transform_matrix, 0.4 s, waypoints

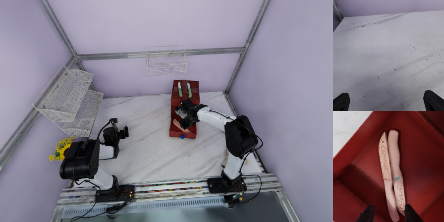R 362 -118 86, 28 18 -94, 53 -85 0, 36. L 380 326 73, 90 8 -43, 5 -100 -7, 89. Camera -126 19 847, 63 -3 -78, -7 -100 -2
right matrix: 0.798 0.532 0.283 0.362 0.501 -0.847 0.178 -0.118 0.335 0.000 -0.942 0.086; gripper: 0.036
left matrix: 0.436 0.054 0.898 0.380 -0.037 -0.996 0.078 0.326 0.899 -0.067 -0.433 0.073; gripper: 0.089

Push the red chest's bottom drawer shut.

right matrix: 0.785 0.303 0.540 0.323 0.263 -0.953 0.153 -0.111 0.560 0.022 -0.828 0.113; gripper: 0.044
left matrix: 0.437 0.054 0.898 0.380 -0.037 -0.996 0.078 0.326 0.899 -0.067 -0.434 0.073; gripper: 0.090
